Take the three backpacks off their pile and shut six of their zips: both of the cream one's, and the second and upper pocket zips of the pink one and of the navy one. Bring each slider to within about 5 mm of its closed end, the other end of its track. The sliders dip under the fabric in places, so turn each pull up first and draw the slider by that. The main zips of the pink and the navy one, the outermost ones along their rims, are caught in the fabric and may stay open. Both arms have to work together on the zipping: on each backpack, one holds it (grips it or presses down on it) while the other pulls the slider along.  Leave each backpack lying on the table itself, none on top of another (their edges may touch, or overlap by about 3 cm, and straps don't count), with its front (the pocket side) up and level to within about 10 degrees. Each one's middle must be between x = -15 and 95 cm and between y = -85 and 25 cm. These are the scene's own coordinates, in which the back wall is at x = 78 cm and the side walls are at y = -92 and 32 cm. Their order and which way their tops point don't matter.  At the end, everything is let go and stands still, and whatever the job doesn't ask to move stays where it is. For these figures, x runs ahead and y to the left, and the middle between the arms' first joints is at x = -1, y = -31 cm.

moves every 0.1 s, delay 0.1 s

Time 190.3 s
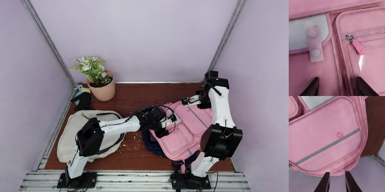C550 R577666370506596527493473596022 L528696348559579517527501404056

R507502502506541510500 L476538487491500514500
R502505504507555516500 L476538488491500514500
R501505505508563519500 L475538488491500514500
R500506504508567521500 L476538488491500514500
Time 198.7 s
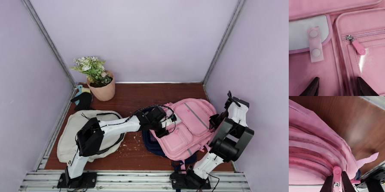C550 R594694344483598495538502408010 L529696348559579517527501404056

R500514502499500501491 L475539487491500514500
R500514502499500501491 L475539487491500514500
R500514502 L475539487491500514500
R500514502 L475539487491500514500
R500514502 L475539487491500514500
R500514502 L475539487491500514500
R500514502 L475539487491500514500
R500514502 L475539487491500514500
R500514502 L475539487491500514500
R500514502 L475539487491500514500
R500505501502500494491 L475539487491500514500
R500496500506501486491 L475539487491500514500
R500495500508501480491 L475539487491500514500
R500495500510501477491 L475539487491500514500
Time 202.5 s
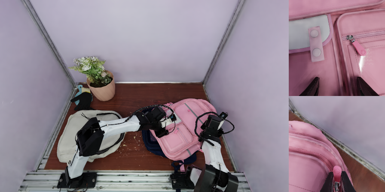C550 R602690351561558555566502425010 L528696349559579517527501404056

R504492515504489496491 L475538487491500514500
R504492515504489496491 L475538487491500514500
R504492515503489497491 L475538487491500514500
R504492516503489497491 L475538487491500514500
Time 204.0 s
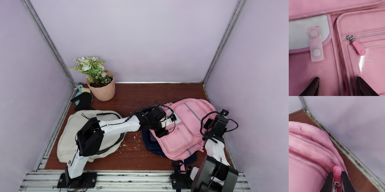C550 R605689356552556564577501437010 L528696349559579518527501404056

R500493506503498498491 L475538487491500514500
R500493505503498498491 L475538487491500514500
R500493505503498498491 L475538487491500514500
R500493504503499499491 L475538487491500514500
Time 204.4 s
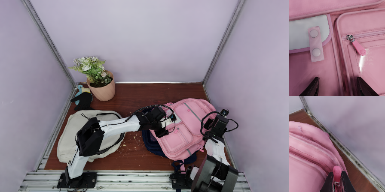C550 R605689356552556565578501437010 L528696349559579517527501404056

R499493504502499499491 L475538487491500514500
R499493504 L475538487491500514500
R500493504502499499491 L475538487491500514500
R501493504 L475538487491500514500
R500493504 L476538487491500514500
R500493504 L476538487491500514500
R500493504 L475538487491500514500
R500493504 L475538487491500514500
R500493504 L476538487491500514500
R500493504 L476538487491500514500
R500493504 L475538487491500514500
R500496502501500499539 L475538487491500514500
R500499500500500500539 L475538487491500514500
R500495499500500500528 L476538487491500514500
R501491499 L475538487491500514500
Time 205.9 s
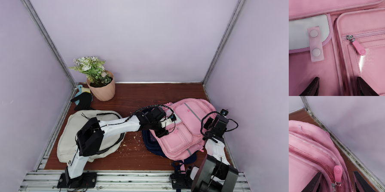C550 R604690357551556565579501438047 L528696349559579517527501404056

R501489500494504501500 L476538487491500514500
R502488500488507503500 L476538487491500514500
R503488499483510505500 L476538487491500514500
R502495496479512507500 L476538487491500514500
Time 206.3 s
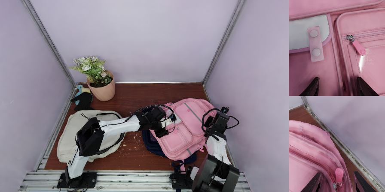C550 R605687358550561561578498438048 L528696349559579517527501404056

R501503489476513508500 L476538487491500514500
R500506485474514508500 L476538487491500514500
R500505484474514508500 L476538487491500514500
R500503484474514507500 L476538487491500514500
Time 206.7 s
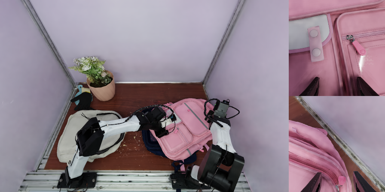C550 R605685360548576543574491433048 L528696349559579517527501404056

R500501483474514506500 L476538487491500514500
R499500482474514506500 L476538487491500514500
R498499481474514506500 L476538487491500514500
R498498481473514506500 L476538487491500514500
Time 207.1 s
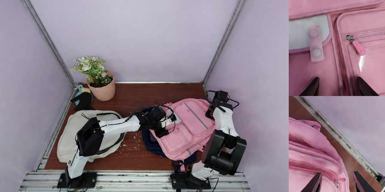C550 R606685360544587520569481430048 L528696349559579517527501404056

R497498480472514505500 L476538487491500514500
R496497479472513505500 L475538487491500514500
R495498478487529502500 L476538487491500514500
R496497477502545498500 L476538487491500514500
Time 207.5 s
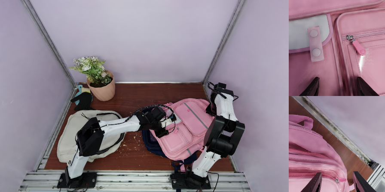C550 R606685361538592496562471427048 L528696349559579517527501404056

R496496478513558494500 L476538487491500514500
R498494484519564491500 L476538487491500514500
R500494489522568489500 L476538487491500514500
R501494490524570488500 L476538487491500514500
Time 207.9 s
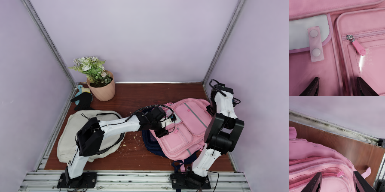C550 R605686358534593488519481404048 L528696349559579517527501404056

R502493491525570488500 L476538487491500514500
R502493491525571487500 L476538487491500514500
R502500492517552490500 L476538487491500514500
R502506492509533492500 L476538487491500514500
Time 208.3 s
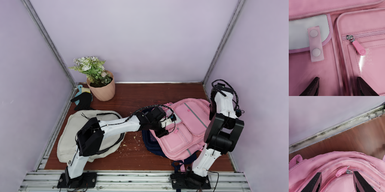C550 R605686358533594489456505410048 L528696349559579517527501404056

R502510492503518494500 L476537487491500514500
R501510491500510495500 L476538487491500514500
R502505492498506495500 L476538487491500514500
R502501493498504495500 L476538487491500514500
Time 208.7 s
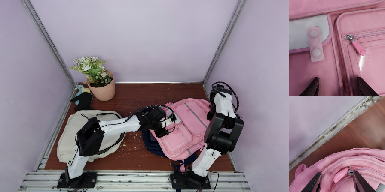C550 R605689358533594489439513421048 L528696349559579517527501404056

R500498490497502496500 L476538487491500514500
R498498487496502496500 L476538487491500514500
R496497484496502496500 L476538487491500514500
R495493483496502496500 L476538487491500514500
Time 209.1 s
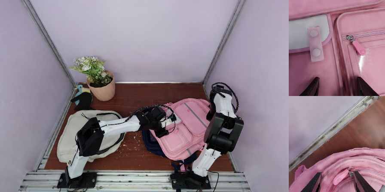C550 R605689358533594489438513422048 L528696349559579517527501404056

R494489482497501496500 L476537487491500514500
R496489484497501496500 L476538487491500514500
R497489485497501496500 L476538487491500514500
R498491486496501496500 L476538487491500514500
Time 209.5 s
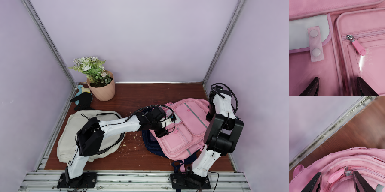C550 R604689357534594490438514422048 L528696349559579517527501404056

R498492486496501496500 L476537487491500514500
R498493486496502496500 L476538487491500514500
R498492486496502496500 L476538487491500514500
R498492486496501496500 L476538487491500514500
R498493486496501496500 L476538487491500514500
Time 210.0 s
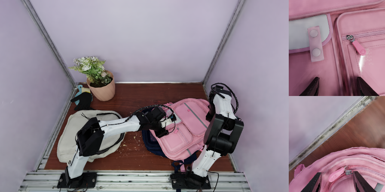C550 R604689357534594490438514423048 L528696349558579517527501404056

R499492486496501496500 L476537487491500514500
R499492486496501496500 L476537487491500514500
R499492486496501496500 L476537487491500514500
R499492486496501496500 L476538487491500514500
R499492486496501496500 L476538487491500514500
R499492486496501496500 L476537487491500514500
R499492486496501496500 L476537487491500514500
R499493488496501497500 L476537487491500514500
R500495491497501497500 L476538487491500514500
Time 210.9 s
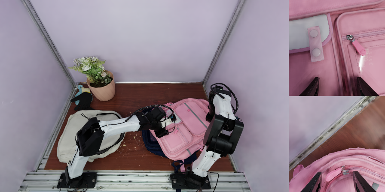C550 R603688355535593489438514422048 L528696349558579517527501404056

R501498494 L476538487491500514500
R501500497 L476538487491500514500
R500500498 L476537487491500514500
L476538487491500514500
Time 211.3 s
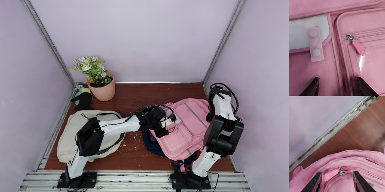C550 R603687354536592487438514423048 L528696349558579517527501404056

L476538487491500514500
R500500498 L476537487491500514500
R500500498 L476538487491500514500
L476537487491500514500
L476537487491500514500
R500499499500500500460 L476538487491500514500
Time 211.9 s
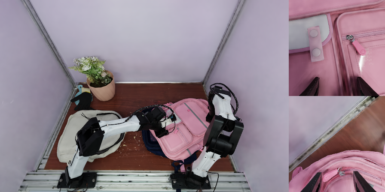C550 R603687354537592487438513423048 L528696349558579517527501404056

R500500500500500500460 L476537487491500514500
R500500500500500501471 L476537487491500514500
R500501500500500501493 L476538487491500514500
R501501501500500501495 L476537487491500514500
